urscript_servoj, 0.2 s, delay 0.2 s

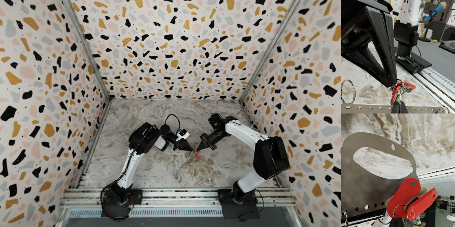R joints 18 94 65 -66 -46 74, 215 -104 130, -27 66 -70, -86 -50 -14, 2. L joints -36 133 59 88 90 -23, 223 -64 115, -59 -81 0, -80 58 17, 2. Camera -144 77 874, 64 -3 -76, -1 -100 3
servoj([0.3213, 1.6348, 1.1384, -1.1447, -0.8039, 1.2848]) # right
rq_move(250) # right
servoj([-0.6324, 2.3242, 1.0253, 1.5313, 1.5729, -0.4069]) # left
rq_move(251) # left

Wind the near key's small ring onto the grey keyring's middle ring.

servoj([0.3684, 1.4782, 1.0033, -0.9593, -0.8133, 1.6915]) # right
rq_move(255) # right
servoj([-0.6032, 2.3059, 1.0400, 1.4843, 1.5245, -0.3883]) # left
rq_move(255) # left
